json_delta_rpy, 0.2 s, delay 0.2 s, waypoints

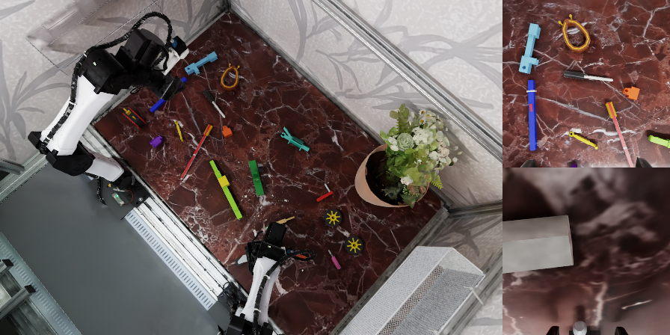R 139 -196 20, -22 15 -96, -57 -82 1, 33. L 330 306 325, 50 -1 -86, 0 -100 1, 60. Camera 179 -152 1166, 15 15 -98, 71 -70 0

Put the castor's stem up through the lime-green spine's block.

{"right": {"position": {"x": -0.3, "y": 3.6, "z": -4.4}, "rotation": {"roll": 0.1, "pitch": -0.5, "yaw": 1.4}, "grip": 0.34}, "left": {"position": {"x": -0.2, "y": 0.2, "z": 0.1}, "rotation": {"roll": 0.5, "pitch": -0.4, "yaw": 0.1}, "grip": 0.63}}
